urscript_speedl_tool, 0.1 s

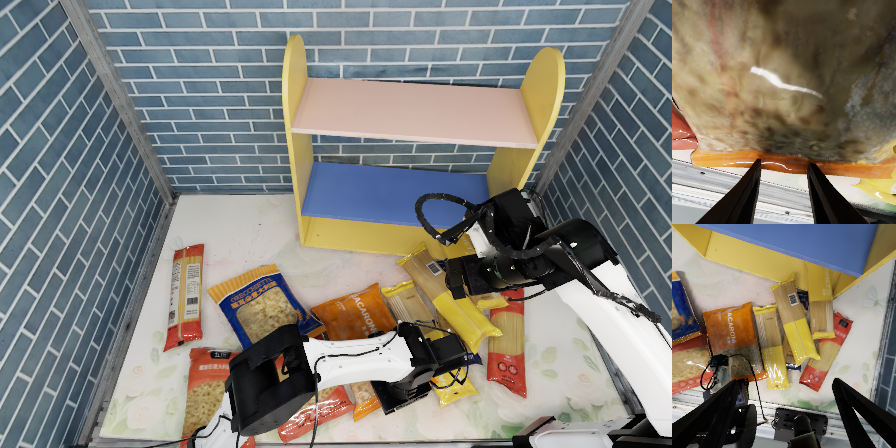R 251 605 376, -8 91 41, 98 -1 20, 92. L 120 850 237, 0 100 -1, 92 0 39, 46. Camera 882, 0 77 64, 100 1 0

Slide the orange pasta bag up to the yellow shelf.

speedl(in_tool([0.000, 0.000, 0.000, 0.00, 0.00, 0.00]), a=5) # right
rq_move(0) # right
speedl(in_tool([0.005, 0.007, 0.022, 0.02, 0.00, -0.02]), a=5) # left
rq_move(130) # left
